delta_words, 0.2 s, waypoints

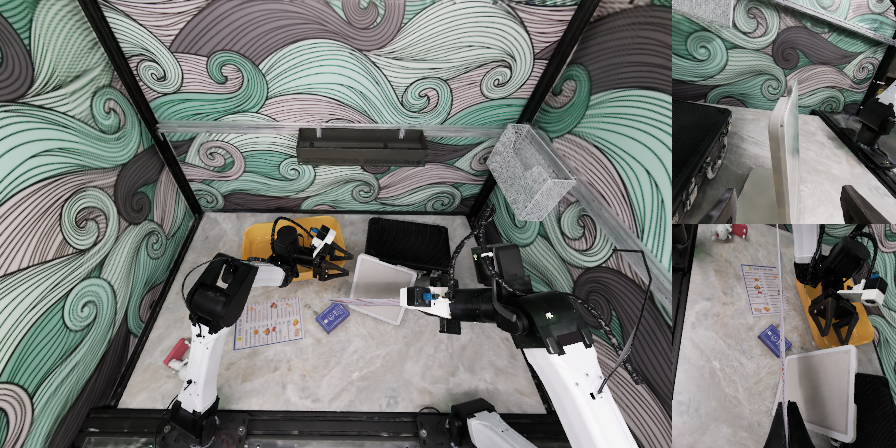R 154 533 260, -71 63 32, 9 -37 92, 0. L 38 681 454, 97 -1 -23, -23 -24 -94, 65. Camera 852, 1 74 67, 100 -1 0

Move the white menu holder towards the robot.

R right 0 close 1 L right 16 down 15 near 6 tipnear 3 cw 3 tipleft 2 close 5
